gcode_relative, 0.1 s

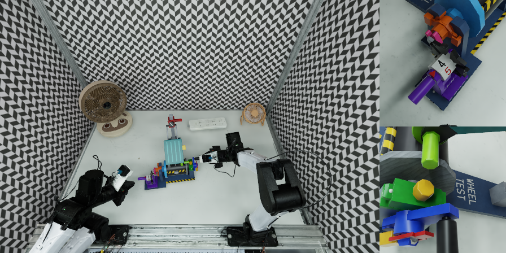R 315 -111 107, 18 84 -51, 86 12 50, 14. L 167 196 146, 57 -52 -64, -67 -74 0, 0. Camera -114 -60 871, 64 1 -77, 1 -100 -1

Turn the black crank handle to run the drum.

T1 G91 G1 X0.0 Y0.0 Z0.0 A0.0 B0.0 C0.0 S0.0
